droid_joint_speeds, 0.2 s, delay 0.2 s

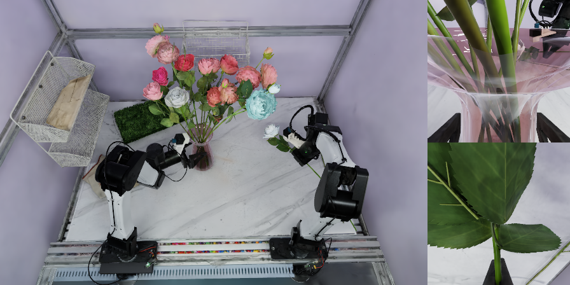R joints -12 92 67 -54 -7 -47, 322 -346 106, 21 8 -97, 58 -82 5, 1. L joints -18 116 37 79 47 0, 370 51 133, 42 -91 -1, -91 -42 1, 77. Camera -194 -6 994, 56 0 -83, -2 -100 -1

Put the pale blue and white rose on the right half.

[-0.18, 0.50, 0.38, 0.08, 0.04, 0.30, 1.00, 0.00, 0.00, 0.00, 0.00, 0.00, 0.00, 0.26]
